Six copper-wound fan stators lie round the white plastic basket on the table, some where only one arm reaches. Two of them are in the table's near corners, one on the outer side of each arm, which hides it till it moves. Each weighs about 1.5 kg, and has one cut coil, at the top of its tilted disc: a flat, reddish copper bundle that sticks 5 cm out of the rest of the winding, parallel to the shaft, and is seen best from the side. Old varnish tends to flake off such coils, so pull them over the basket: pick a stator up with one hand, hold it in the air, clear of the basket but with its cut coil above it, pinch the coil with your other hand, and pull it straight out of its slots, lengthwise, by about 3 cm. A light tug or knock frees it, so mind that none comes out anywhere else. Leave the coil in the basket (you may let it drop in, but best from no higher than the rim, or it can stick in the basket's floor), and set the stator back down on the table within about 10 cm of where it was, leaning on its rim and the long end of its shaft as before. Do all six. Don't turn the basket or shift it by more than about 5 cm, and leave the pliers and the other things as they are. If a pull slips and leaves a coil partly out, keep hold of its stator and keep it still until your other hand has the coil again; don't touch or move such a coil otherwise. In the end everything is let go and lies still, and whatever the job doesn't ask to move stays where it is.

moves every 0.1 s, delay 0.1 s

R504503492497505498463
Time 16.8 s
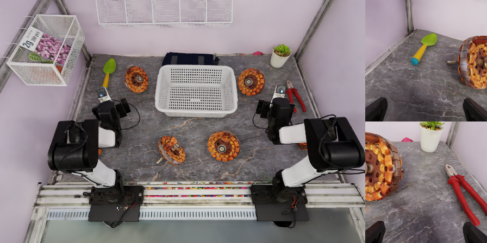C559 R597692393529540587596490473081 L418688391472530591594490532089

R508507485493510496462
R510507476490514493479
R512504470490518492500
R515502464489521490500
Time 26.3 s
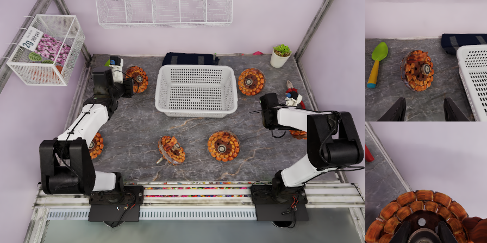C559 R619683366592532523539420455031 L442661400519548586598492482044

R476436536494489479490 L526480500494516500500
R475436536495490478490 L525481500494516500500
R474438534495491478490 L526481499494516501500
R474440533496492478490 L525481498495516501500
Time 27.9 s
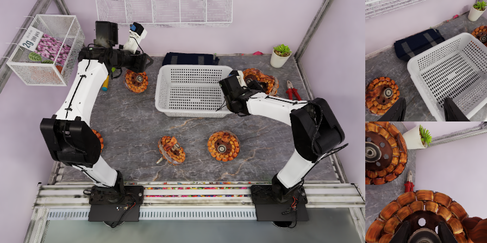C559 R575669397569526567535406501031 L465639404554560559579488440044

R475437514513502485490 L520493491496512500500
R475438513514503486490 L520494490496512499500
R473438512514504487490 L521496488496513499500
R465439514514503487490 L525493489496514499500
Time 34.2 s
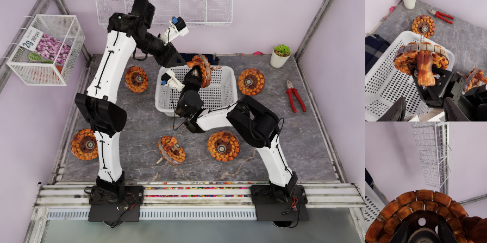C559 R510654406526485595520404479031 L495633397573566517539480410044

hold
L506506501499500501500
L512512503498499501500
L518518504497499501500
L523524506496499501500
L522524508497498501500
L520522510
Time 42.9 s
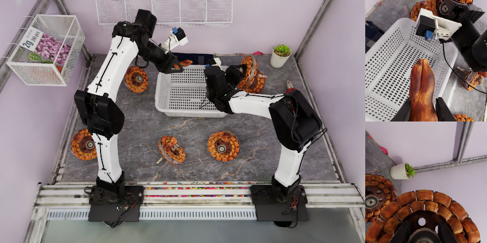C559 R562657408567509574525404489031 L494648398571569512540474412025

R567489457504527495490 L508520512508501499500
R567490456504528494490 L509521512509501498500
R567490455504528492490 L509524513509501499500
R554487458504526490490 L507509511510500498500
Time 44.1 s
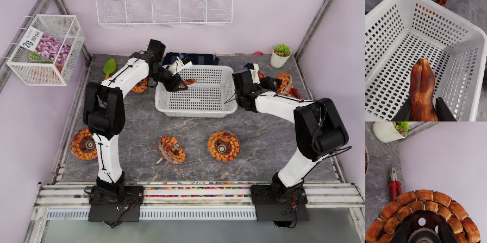C559 R595668395582522553539411477031 L499679401572568511537475411025

R547480445502526479490 L505525510503499501500
R547480442502527478490 L504522510503498501500
R550482439503527478490 L504526508503498502500
R552484435502528476490 L503528505501498502500
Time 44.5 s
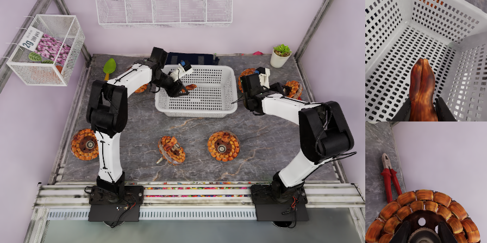C559 R602671390585525547541414471031 L500686402572568512537476410025

R543479442499525474490 L503519505
R540478441499524473490 L502515505501498502500
R538476442499523473490 L501513505501498502500
R541479436499524472490 L501511503500498502535
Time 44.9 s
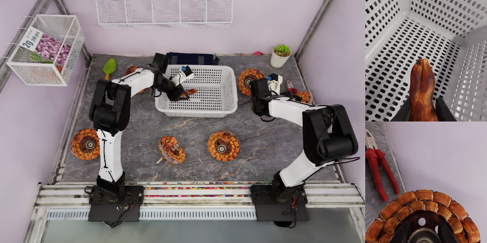C559 R611676382589527537541416464031 L500692401572569511537475410025

R545481431497525471490 L500510502500498502535
R537476439495522470490 L500506503500498502521
R533475441494521469490 L501503503501498502500
R532475442495521469490 L501503503501498502500
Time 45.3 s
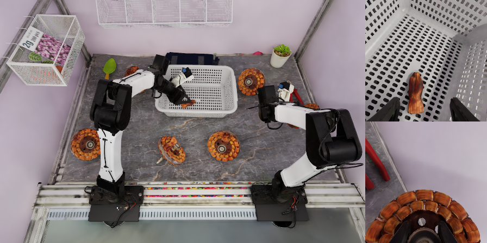C559 R620681372592530526539419456031 L500693401572569510537475411059

R535479437495523469490 L500503503501498502500
R534479437493522469490 L500503503
R532480441491521468490 L498498506504496503493
R528480448489519467490 L496492509508493504493
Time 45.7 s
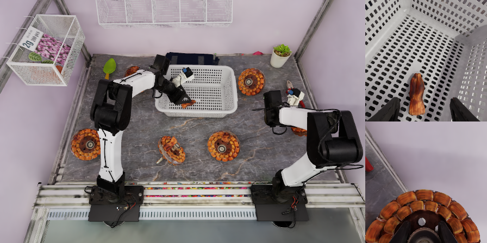C559 R627685364594531514534424444031 L501694402571570512539477411056

R525480456488517467490 L492483510512491504495
R522480460486515467490 L489470511517490503500
R517478464485512467490 L481455514523488502500
R513476467484509467490 L475447516527487502500
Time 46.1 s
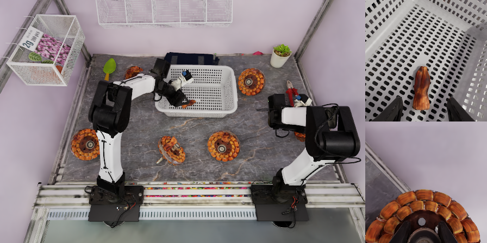C559 R631691360594532506529428437031 L497694402565573523547486413052

R510475469483507467490 L467449516528486503500
R510475469483507467490 L461453516528486504500
R509474469483506468490 L468464516522489503500
R508481469484507473540 L465466515521489503500
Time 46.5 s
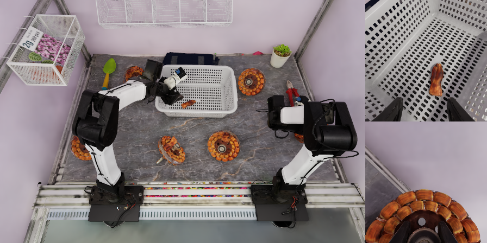C559 R632692360596529504525427436031 L488685402558568545557506418052

R506487468484507478540 L463465514523489503500
R506489467483507480534 L468468510520491503500
R504496459476506486513 L464463511522491503500
R502504456472505492511 L462461513525490504500
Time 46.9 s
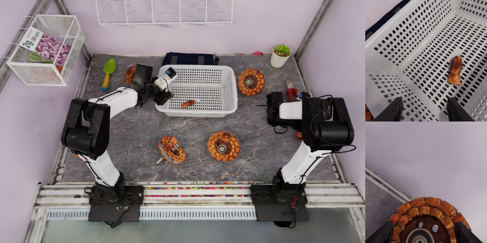C559 R632689363597525502518437424074 L479682403551563559564518425052

R502504458471504493506 L467467509521492504500
R499501460471503497500 L465466510522491504500
R497498460471503500500 L463465511524490505500
R495490459470503497500 L456468510527488506500
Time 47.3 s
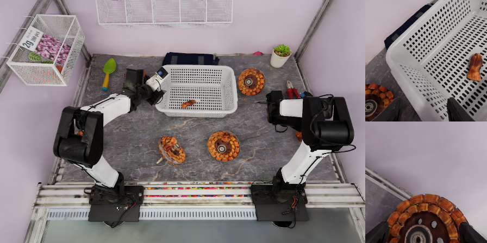C559 R631689363595531500520440422080 L469679404543555571569531435052

R495484456470504493500 L453468511529486507500
R491482456468502490500 L455472513530486508500
R489480458466501489500 L456475514531486508500
R481481464464494491500 L459481515530486509500
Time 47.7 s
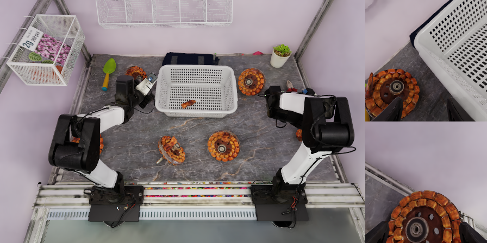C559 R626684364593537499521444420080 L454680404527542587574548454052

R475483469462487493500 L462487515529485509500
R471484472462480495464 L468496516526486509500
R472480475464476495464 L471499516524486509500
R488483472465482491479 L478486515521489507500
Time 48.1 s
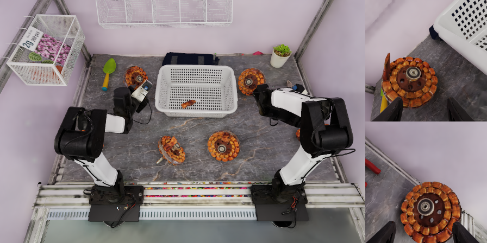C559 R613679366588545513539444427045 L447689406516532593574558467052

R493487472465483488500 L483481516519490506500
R496492473466485486500 L487479517518492505500
R497492474468486486500 L490487516514493505500
R499490475472487485500 L492492515511494504500
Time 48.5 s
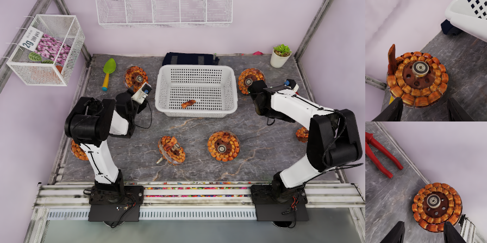C559 R605674369581552527556445438044 L444693409507525597573565478052

R504493474473490484500 L495486515512495503500
R507496473473491483500 L498483515512496503500
R509499472473493482500 L499483513510497503500
R512500471474494481500 L499485511508497502500
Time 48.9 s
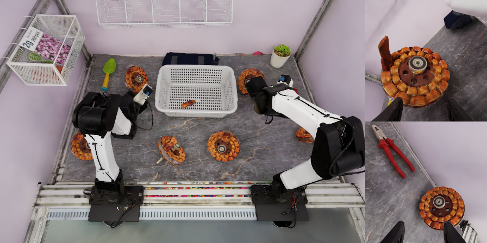C559 R601671370577554533563446444044 L443695411504522597572567482052

R513501471475495481500 L499486511507498502500
R514502471476496481500 L499490510506498502500
R515503471477497480500 L499490509506499502500
R516504470477498480500 L499488507506499501500
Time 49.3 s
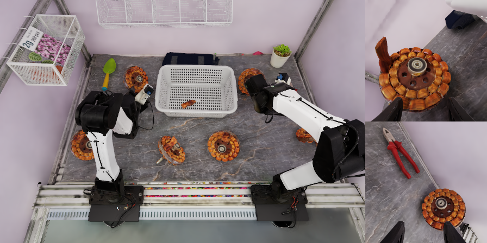C559 R599670371574556537566447447044 L444696412503521598572568483052

R516504470477498480500 L499485507506499501500
R518504470478499480500 L499484507506499501500
R519505469478500479500 L499484507506499501500
R520506469477500479500 L499484507506499501500
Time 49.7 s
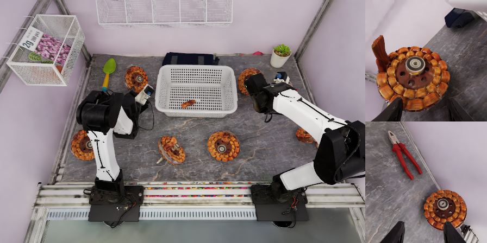C559 R598669372573556538568447448044 L444696412503520598571568484052

R521507469477500479500 L499486505505499501500
R521507468477501479500 L499491503503499500500
R521508468477501479500 L499495501
R521508468478501479500 L500496501
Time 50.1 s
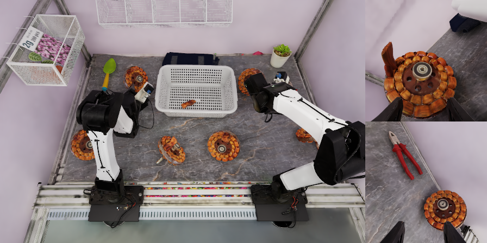C559 R598669371573557538568446450044 L443693414502517599571569487052

R521505470480501480500 L500497500
R519499475483501482500 L500497500
R515493480488501486500 L500497500
R512492484490501489500 L500497500
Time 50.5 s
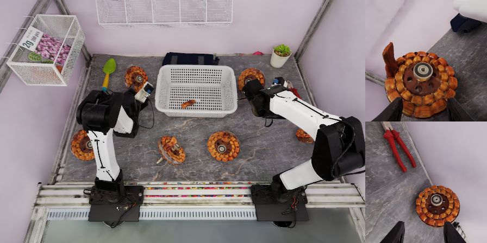C559 R601672367579552532561435456044 L443693414502517599571569487052

R509494486492500492500 L500497500
R507496489493500494500 L500498500
R504498491494500496500 L500498500
R503500493495500498500
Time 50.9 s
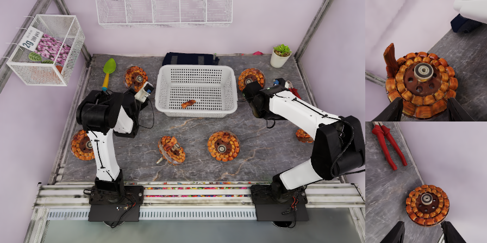C559 R603670365583548529556429458044 L443693414502516599571569487052

R501501496497500500500
R500501498
hold
hold
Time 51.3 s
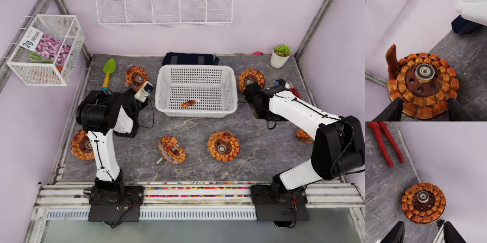C559 R603670364583548528555427460044 L443692414502516599571569488052

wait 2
L499502506500496502500
L498503511500492503500
L500505520500491503500
L500512524498492504500
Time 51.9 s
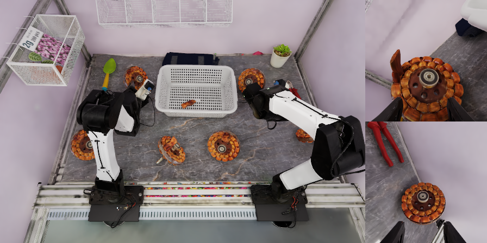C559 R603670364583548528555427460044 L445688419497511599571570495052

L498522525496494504500
L496525522494496503500
L497523515494498503500
L496521512495499503500
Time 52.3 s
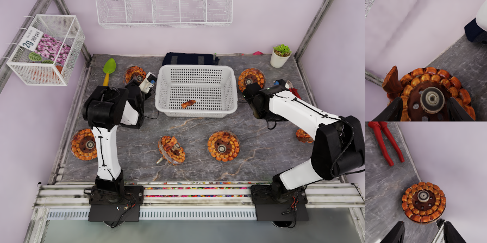C559 R603670364583549528556427461044 L445689425494511599571570497052

L496520511495499503500
L496521511495499503500
L496520508495499502500
L495520507495499502500
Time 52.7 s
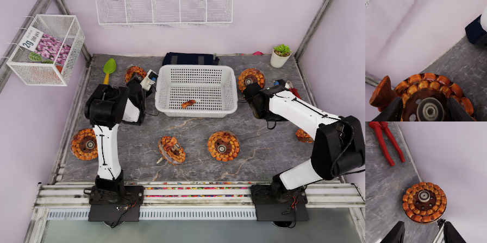C559 R603670364583549528556427460044 L446690429494511599571571497052

L494520507495499502500
L494520508496499502500
L494519507496499502500
L494519507496499502500
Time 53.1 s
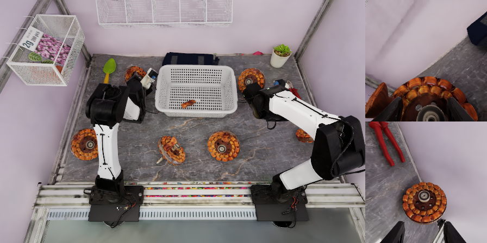C559 R603670364583549528556427460044 L445690431493511599571571497052

L495519504496499502495
L495518503496500502495
L495519501495500502500
L495519500496499502500
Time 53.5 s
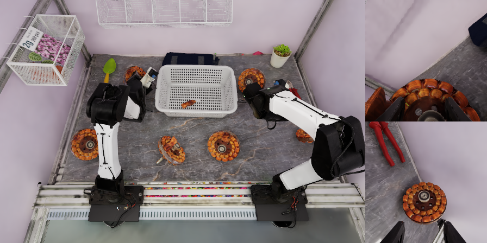C559 R603670364583549528556428460044 L445690432493511599571571498047

L496518500496500502500
L496518500496500502500
L496515500497500502460
L498508500498500501460
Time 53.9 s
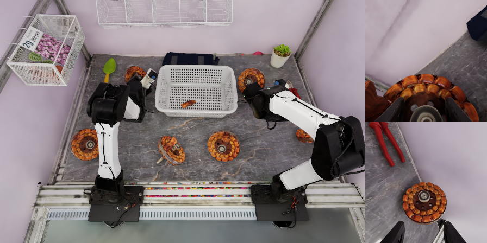C559 R603670364583549528556428460044 L444694432492513599570571496031

L501502501499500501471
L500503501499500501470
L500502501499500501470
L500502501
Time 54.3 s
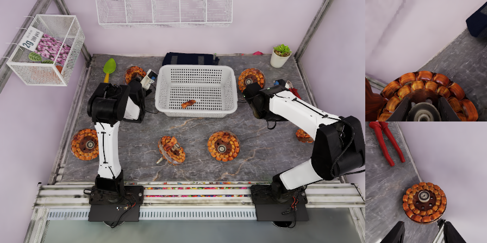C559 R603670364583549528556428460044 L444694432492513599570571496031

L500502501
L500502501
L500502500
L500502500
L500502500
L500502500
L500502500
L500502499
L500502499
L500502499
L500502499
L500502499
R495497503497496502500 L500497501
R491493506495492505500 L500492502
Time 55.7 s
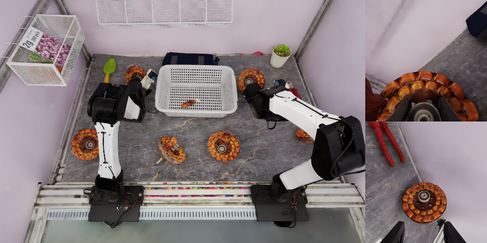C559 R603670364583549528556427461044 L444694433492514599570572496031

R484486511495487509500 L500483505
R478480516496484512500 L500475507
R472476519497481514500 L500463509
R468476520496480515500 L499451510502500498490
